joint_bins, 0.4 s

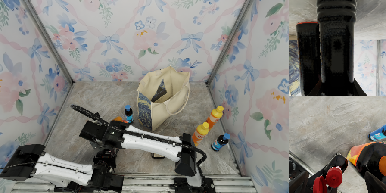R joints 77 112 113 -65 21 35, 168 133 215, 44 32 -84, 59 -81 1, 92. L joints -93 76 34 -56 -68 82, 146 136 111, 92 -1 -38, 1 100 1, 39. Camera -112 -52 856, 64 1 -77, 1 -100 0

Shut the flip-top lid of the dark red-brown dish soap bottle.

128 128 129 128 128 127 254 128 127 127 128 128 128 0
